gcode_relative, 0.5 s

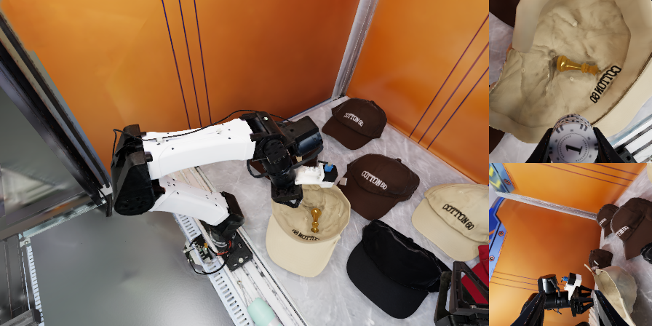R 220 -70 265, 64 76 4, 21 -12 -97, 45. L 178 241 125, 30 -21 -93, -59 -80 -1, 39. Camera -129 0 700, 35 54 -77, 83 -55 0

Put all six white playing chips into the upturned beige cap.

T1 G91 G1 X0.0 Y0.0 Z0.0 A0.0 B0.0 C0.0 S45.5
T2 G91 G1 X-3.5 Y-0.2 Z-15.5 A-0.2 B0.1 C0.2 S33.6
